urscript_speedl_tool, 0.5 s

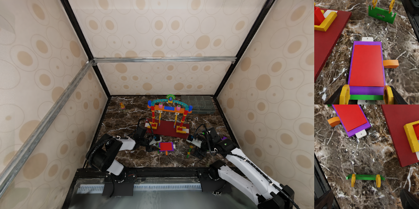R 251 780 276, -44 87 24, 45 -3 89, 90. L 10 845 317, 83 55 3, 4 0 -100, 57. Camera 897, 0 76 65, 100 0 0

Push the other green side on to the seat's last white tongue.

speedl(in_tool([0.001, 0.000, 0.000, -0.01, 0.00, -0.01]), a=5) # right
rq_move(1) # right
speedl(in_tool([0.000, 0.000, 0.000, 0.00, 0.00, 0.00]), a=5) # left
rq_move(132) # left
